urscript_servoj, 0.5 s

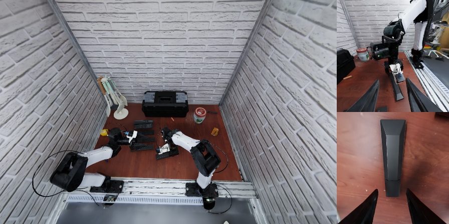R joints 40 99 64 -54 -2 -68, 231 -111 49, -2 4 -100, 96 28 -1, 59. L joints -16 79 26 45 70 8, 233 62 208, 2 -100 -4, -100 -3 0, 56. Camera -112 -102 932, 63 2 -77, 3 -100 -1
servoj([0.6980, 1.7278, 1.1121, -0.9381, -0.0370, -1.1821]) # right
rq_move(94) # right
servoj([-0.2833, 1.3862, 0.4604, 0.7803, 1.2281, 0.1366]) # left
rq_move(104) # left

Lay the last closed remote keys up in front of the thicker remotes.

servoj([0.7065, 1.7902, 1.0718, -0.8392, -0.0421, -1.1705]) # right
rq_move(92) # right
rq_move(103) # left
